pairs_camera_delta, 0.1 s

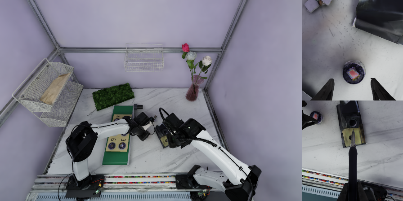R 127 223 727, -4 44 90, 97 -19 14, 13. L -49 225 912, 25 41 88, 67 58 -46, 57. Camera 897, 0 -63 -77

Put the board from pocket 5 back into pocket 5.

R: position x=+5 y=-2 z=+3 rotation rx=+1.5 ry=+0.3 rz=+0.3 grip=-13 | L: position x=+0 y=+10 z=+11 rotation rx=-0.5 ry=-0.2 rz=+0.5 grip=+1
